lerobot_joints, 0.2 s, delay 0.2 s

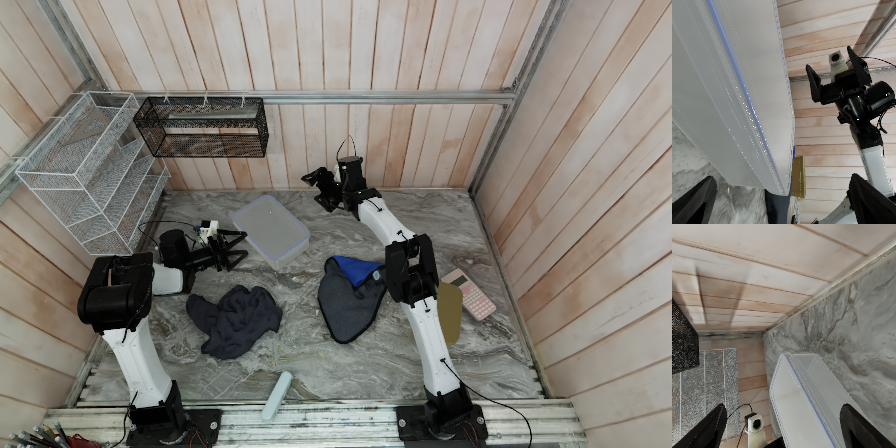R joints 20 143 128 -13 -30 67, 611 2 158, 55 73 -41, -13 -41 -90, 78. L joints 6 117 50 49 64 -65, 446 202 96, 50 -85 -15, -4 -20 98, 96. Camera -122 -64 890, 63 -1 -78, -1 -100 0
{"right_j1.pos": 19.9, "right_j2.pos": 143.0, "right_j3.pos": 127.9, "right_j4.pos": -12.8, "right_j5.pos": -30.3, "right_j6.pos": 66.6, "right_grip.pos": 81, "left_j1.pos": 6.3, "left_j2.pos": 117.2, "left_j3.pos": 50.5, "left_j4.pos": 48.6, "left_j5.pos": 64.4, "left_j6.pos": -65.3, "left_grip.pos": 100}

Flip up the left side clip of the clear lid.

{"right_j1.pos": 21.7, "right_j2.pos": 149.9, "right_j3.pos": 138.5, "right_j4.pos": -15.3, "right_j5.pos": -33.1, "right_j6.pos": 73.1, "right_grip.pos": 81, "left_j1.pos": 6.3, "left_j2.pos": 117.4, "left_j3.pos": 49.2, "left_j4.pos": 52.2, "left_j5.pos": 66.1, "left_j6.pos": -73.2, "left_grip.pos": 100}
